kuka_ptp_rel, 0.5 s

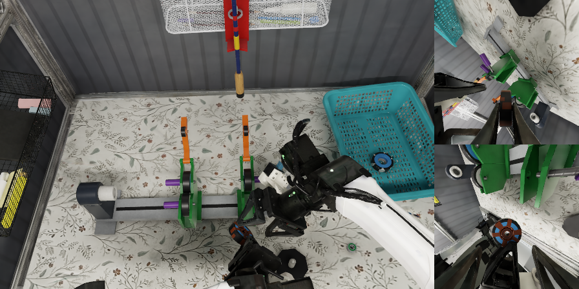R joints 29 92 76 -58 -43 35, 230 -37 196, -19 69 -70, -6 -72 -69, 79. L joints -79 104 79 -57 -52 52, 198 -19 168, 79 6 -61, -50 63 -60, 18. Camera -16 -7 924, 53 7 -85, 2 -100 -7

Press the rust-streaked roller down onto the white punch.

R: PTP_REL {A1 2.78, A2 0.79, A3 -3.34, A4 5.77, A5 1.14, A6 3.32}
R: GRIP(79.5)
L: PTP_REL {A1 -0.02, A2 -0.05, A3 0.22, A4 0.03, A5 -0.28, A6 0.16}
L: GRIP(13.0)
